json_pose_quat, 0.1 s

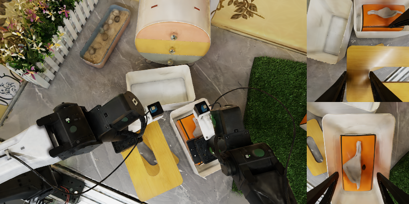R 290 -93 104, 21 21 -95, 71 -71 0, 88. L 238 104 151, 28 -27 -92, -70 -71 -1, 50. Camera 162 13 742, 27 12 -96, 37 -93 -1
{"right": {"position": [0.290, -0.093, 0.104], "rotation": [0.058, -0.913, -0.378, -0.140], "gripper": 0.088}, "left": {"position": [0.238, 0.104, 0.151], "rotation": [0.074, 0.906, -0.373, 0.187], "gripper": 0.050}}

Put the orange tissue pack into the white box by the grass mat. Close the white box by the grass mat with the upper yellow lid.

{"right": {"position": [0.290, -0.110, 0.149], "rotation": [0.086, -0.900, -0.374, -0.208], "gripper": 0.081}, "left": {"rotation": [0.075, 0.906, -0.373, 0.187], "gripper": 0.044}}
